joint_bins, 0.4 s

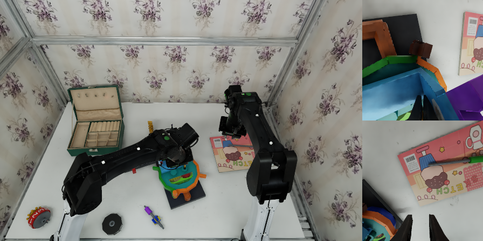R joints 5 113 109 -78 3 19, 402 -273 165, 16 -3 -99, -24 -97 -1, 22. L joints -52 122 107 -52 -5 -61, 320 -85 108, 30 -25 -92, 13 -95 30, 1. Camera -113 -62 867, 65 -1 -76, 0 -100 2

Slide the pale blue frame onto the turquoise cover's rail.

128 128 128 128 128 128 64 128 129 129 127 128 127 5
